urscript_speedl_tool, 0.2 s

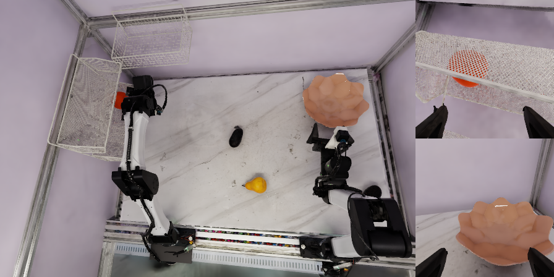R 322 854 273, 16 10 98, 98 6 -16, 93. L -461 762 381, -78 57 26, -18 18 -97, 84. Camera 977, -16 95 28, 99 16 0

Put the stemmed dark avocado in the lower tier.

speedl(in_tool([0.000, 0.000, 0.000, 0.00, 0.00, 0.00]), a=5) # right
rq_move(0) # right
speedl(in_tool([0.109, 0.103, -0.181, -0.11, -0.23, 0.05]), a=5) # left
rq_move(25) # left
